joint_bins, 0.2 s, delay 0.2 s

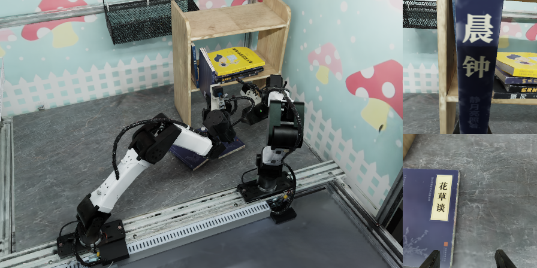R joints -27 60 35 -33 -27 -34, 263 -354 118, 64 18 -75, 26 -97 -1, 50. L joints -76 141 97 75 -71 27, 286 -196 237, 99 -5 17, -6 -100 4, 9. Camera -726 236 1018, 70 -28 -66, -36 -93 1

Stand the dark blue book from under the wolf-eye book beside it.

128 128 128 128 128 128 139 137 130 147 91 133 105 0
